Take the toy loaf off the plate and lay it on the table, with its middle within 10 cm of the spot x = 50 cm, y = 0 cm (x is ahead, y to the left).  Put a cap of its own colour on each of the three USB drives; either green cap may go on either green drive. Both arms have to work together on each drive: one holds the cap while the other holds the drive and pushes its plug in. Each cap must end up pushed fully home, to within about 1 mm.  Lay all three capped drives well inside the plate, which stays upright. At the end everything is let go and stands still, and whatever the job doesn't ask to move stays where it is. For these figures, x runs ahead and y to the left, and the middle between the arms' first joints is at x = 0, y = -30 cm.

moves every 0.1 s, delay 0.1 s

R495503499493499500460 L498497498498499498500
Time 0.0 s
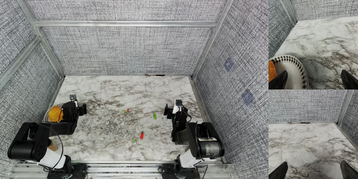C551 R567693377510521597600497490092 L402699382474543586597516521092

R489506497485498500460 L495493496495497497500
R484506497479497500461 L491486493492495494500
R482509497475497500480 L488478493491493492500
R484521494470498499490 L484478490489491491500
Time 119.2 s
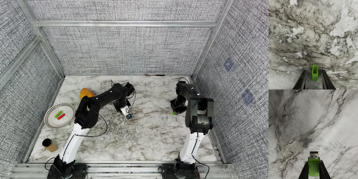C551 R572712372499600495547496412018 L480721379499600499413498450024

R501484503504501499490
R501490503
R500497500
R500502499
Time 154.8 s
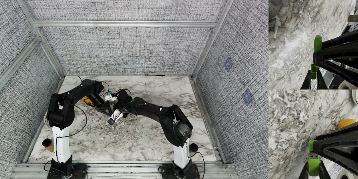C551 R470697367449581530433441544017 L464698360560570462560429464007

R510500510
R510500510
R509500509501502498490
R509500509501503498490
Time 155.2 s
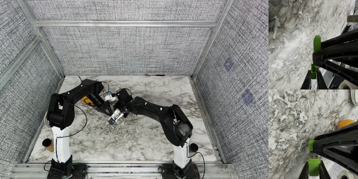C551 R470697367448580529433441544017 L464697360561570462560428465007

R509500509501503497490 L498501499
R509502507501503497490 L498501499
R510503507501503497490 L498501499
R510505505501503497490 L497501499
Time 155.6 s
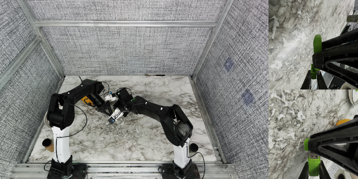C551 R470696368448580530433440544017 L465697360561569461560428465007

R509505504500503497490 L497501500
R507505502500502497490 L497501500
R505505500500501497490 L497501500
R504504499 L497501500
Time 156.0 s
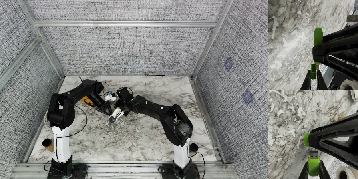C551 R472696370449580532433440544017 L465697359561569461560428464007

R502503499 L498501500
R501503499
R501502499
R500502499
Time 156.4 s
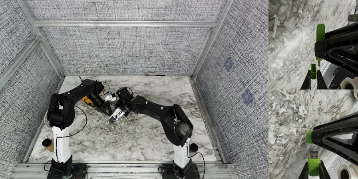C551 R472696370451581532433441545017 L464698359560570461560429464007

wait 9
R497503499
R495504498
R493505498
R493505498
R493504498
R493501499
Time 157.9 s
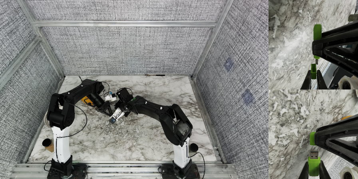C551 R472698369451582531432442545017 L464698359560570461561429464007

R494500500
R496500501
R496500502
R496500502
R496500502
R496500501
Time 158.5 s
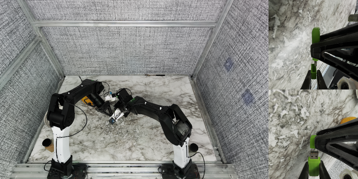C551 R472698369451582531432442545017 L464698359560570461561429464007

R497499501
R498498501
hold
hold
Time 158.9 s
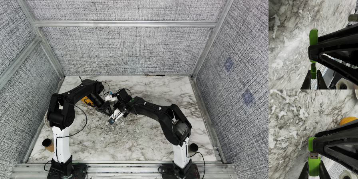C551 R471698369451581532432442545017 L464698359560570461561429464007

hold
R499499500
R499499499501500499490
R498499498
R497499496
R497499496
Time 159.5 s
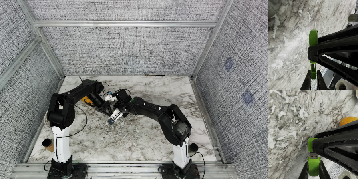C551 R470698369452581532432442545017 L464698359560570461561429464007

R497499496
R499498497
R499498498
R499499498
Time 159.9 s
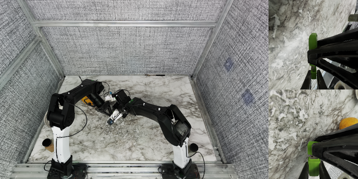C551 R470698368452581533432442545017 L464698359560570461561429464007

R499498498
R499498498
R499499498
R499498498
R499498498
R499499498
R499499498
R500499498
R500499498
R500499498
hold
R500499498
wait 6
R502499503
R504500506
R506500508
R506500508
R505500508
R506499509
R505498507
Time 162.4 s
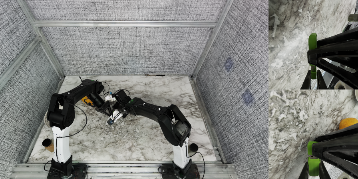C551 R470698368451581532432442545017 L464698359560570461561429465007

R503498505
R502498505
R502498504
R503498505
R503498505
R504498505
R504498505
R504498505
R504498505
R504498505
R503498504
R501498503
R501498503
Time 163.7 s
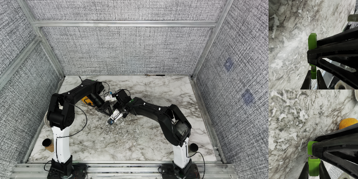C551 R470698368451581532432442545017 L465698359560570461560429464007

R501498503
R500498503
R499498503
R499498503
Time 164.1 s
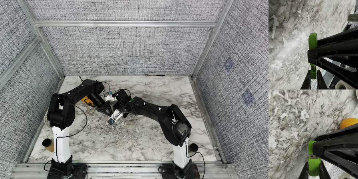C551 R471698368452582531431443545017 L465698359560570461560429464007

R499498502
R499499502
R499499502
R499499502
R499499502
R499499502
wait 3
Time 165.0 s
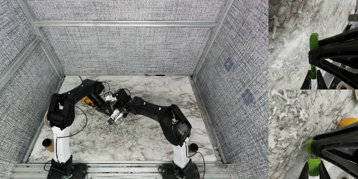C551 R470698368452582532432442544017 L465698359560570461560429464007

hold
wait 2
R503501502
R505501504
R505501504
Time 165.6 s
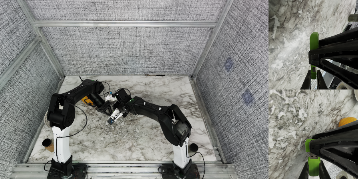C551 R471697369452581532432442544017 L465698359560570461560429464007

R504501503
R503501502
R501502498
R499503495
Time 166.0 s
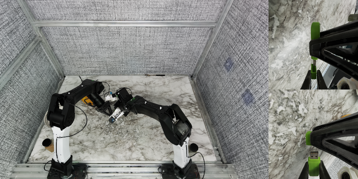C551 R472697371452581533432442545017 L465698359560570461560429464007

R497503494
R497503493
R498504493
R499504493
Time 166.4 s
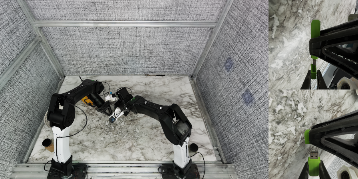C551 R472697371452581534432441544017 L465698359560570461560429464007

R499504493
R500504493
R500504493
R500504493
R500504493
R500504493
R500504494
R501503496
R500500498
hold
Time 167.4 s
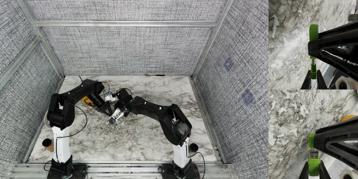C551 R472698370452582533432442544017 L465698359560570461560429464007

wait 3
R498498499
R497498498501500500490
R496499497
R496499497
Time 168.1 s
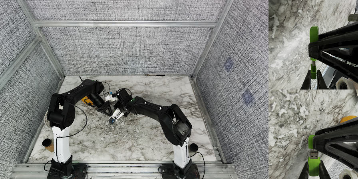C551 R471698369452581532432442544017 L465698359560570461560429464007

R498499499
hold
R501500503
R502500503
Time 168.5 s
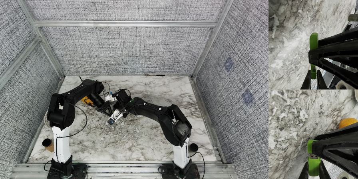C551 R470698368451581532432442544017 L465698359560570461560429464007

R501500503
R501500503
R501500503
R501500502
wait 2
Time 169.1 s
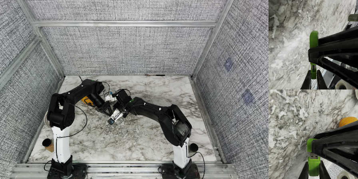C551 R471698368452581533432442544017 L465698359560570461560429464007

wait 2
R500500499
hold
R499500498
R499500497
R498500495
R497500495
R497499496
R498499498
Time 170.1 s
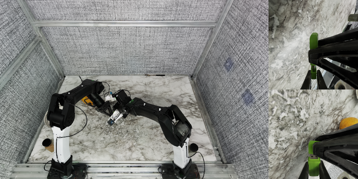C551 R470698368452581533432442544017 L465698359560570461560429464007

R498499498
R498499498
R498499498
R498499498
R499499498
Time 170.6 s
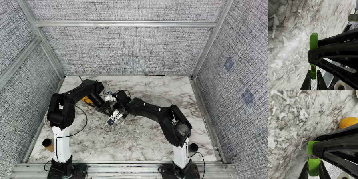C551 R470698368453581534432442544017 L465698359559570461560429464007

R499499498
R499499498
R499500499
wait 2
R502500502
R503500505
R505500506500500500490
R505500507
R505500507
R504499506499499501490
R503499506
R501499504
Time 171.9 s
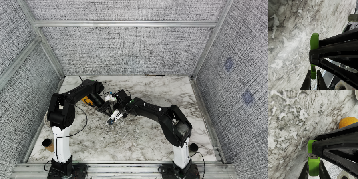C551 R470698368452581533432441544017 L465698359560570461560429464007

R500499502
R500499501
R500499502
R501499503
R502499503
R502499503
R502499503
R502499503
R502499503
R501499502
hold
R502499504
R504500506500501500490
R505500506
R505500507
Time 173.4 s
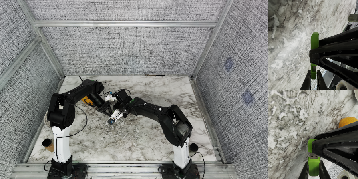C551 R471698368451581533432441545017 L465698359560570461560429464007

R504500507
R501500504
R499500502
R498500500
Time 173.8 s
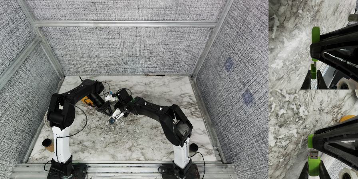C551 R472698369451581533433441545017 L465698359560570461560429464007

R497500500
R498500500
R498500500
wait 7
R500502501
R501503501
R501503501
R501503500
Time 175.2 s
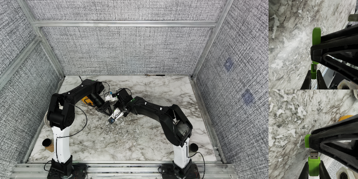C551 R471697369451580534433441545017 L465698359560570461560429464007

R501503500
R501503500
R500503500
R500503500
R500502500
R500502500
R500502500
R500502500
R500502500
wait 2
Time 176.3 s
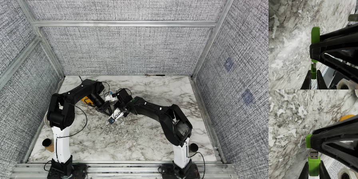C551 R472698369452581534433441545017 L465698359560570461560429464007

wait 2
R499500499500499499490
R499501499
R498501497
R498501496
R498501496
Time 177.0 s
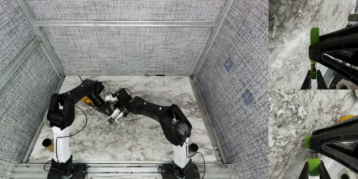C551 R471698369452581533433441545017 L465698359560570461560429464007

R499501497
R500501497
R500501497
R499501496
R499501495
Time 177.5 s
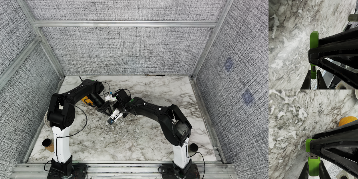C551 R470698368452581533432442545017 L465698359560570461560429464007

R499501496
R500501497
R501501497
R501501497
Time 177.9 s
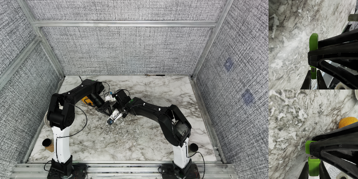C551 R470698368452581534432442545017 L465698359559570461560429464007

R501501497
R501501497
R501501497
R501501497
R500500498
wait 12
R502499503
R504500506
R505500507
R506499508
R505499508
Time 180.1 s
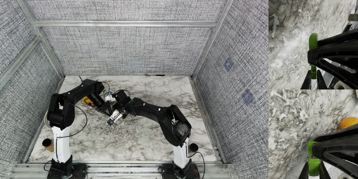C551 R470698368453582533432442545017 L464698359559570461561429464007

R504498507
R504497506500500500490
R502498504
R500498502
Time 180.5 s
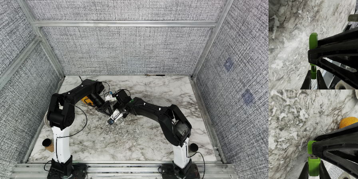C551 R470698368452581532432442545017 L465698359560570461560429464007

R500498502
R501498502
R502498503
R502498504
R502498504
R502498504
R502498503
R501498503
R500497503
R499497503
R499497503
R499498502
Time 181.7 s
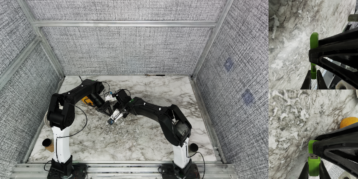C551 R471698368452582532432443546017 L465698359560570461560429464007

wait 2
R502499504
R504500506500500500490
R505500506
R505501506
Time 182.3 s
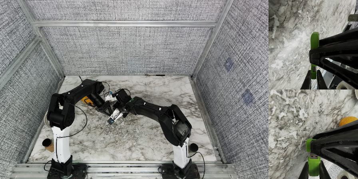C551 R471697369452581533432442546017 L465698359560570461560429464007

R505502505
R501502501
R499503499
R498504497
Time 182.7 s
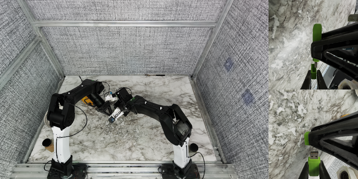C551 R472697370452581533433442546017 L465698359560570461560429464007

R498504496
R498504496
R498504497
R499504497
R499504497
R499504498
R499504497
R499504497
R499504498
R500504498
R500504498
R500504498
R500504499
R500504499
R501504499
R501503499
R501503499
R501503500
R501503500
R501503500
R501503500
R501503500
R501502500
hold
